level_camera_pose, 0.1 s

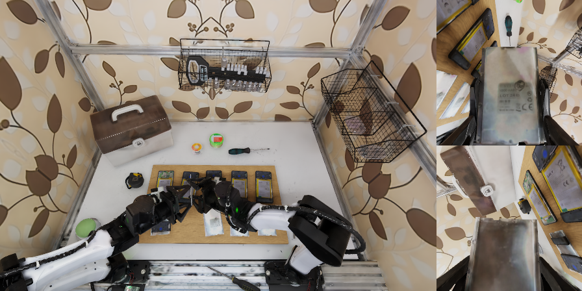R -94 743 371, -82 28 50, 4 89 -45, 71. L -102 725 335, 71 30 64, -2 -90 44, 71. Camera 894, 1 79 61, 100 -1 0
R477686343418528550504589455071 L475681334571530564498410544071

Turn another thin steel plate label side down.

R477686343418528550504589455066 L475682334571530563498410544066
